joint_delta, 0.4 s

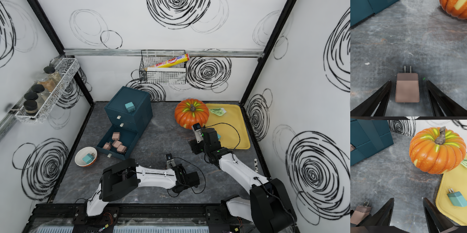R joints 20 71 37 -6 -5 -3, 334 -167 131, 68 34 -65, 44 -90 -1, 60. L joints -74 123 80 -45 -47 -92, 220 -36 29, 71 18 -68, 28 -96 4, 68. Camera -122 -52 887, 64 -1 -77, -1 -100 1

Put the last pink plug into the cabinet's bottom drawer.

R500500500500500500501 L500517502478490500461
